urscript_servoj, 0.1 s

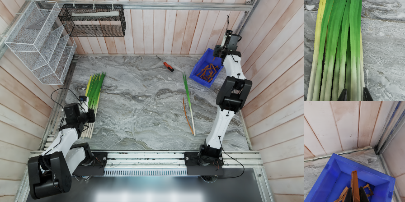R joints -14 128 114 -22 -1 -1, 613 -458 186, 79 -18 -59, -22 -97 0, 5. L joints 12 55 12 -2 12 6, 261 325 46, 72 -6 -69, -2 -100 6, 21. Camera -140 -26 895, 48 -1 -88, 0 -100 1
servoj([-0.2368, 2.2258, 1.9955, -0.3777, -0.0097, -0.0110]) # right
rq_move(243) # right
servoj([0.2152, 0.9581, 0.2165, -0.0397, 0.2075, 0.1133]) # left
rq_move(200) # left

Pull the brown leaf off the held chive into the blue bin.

servoj([-0.2044, 2.2446, 1.9944, -0.5693, 0.0333, 0.0302]) # right
rq_move(244) # right
servoj([-0.1015, 0.8480, 0.3474, -0.2615, -0.0052, -0.1138]) # left
rq_move(182) # left
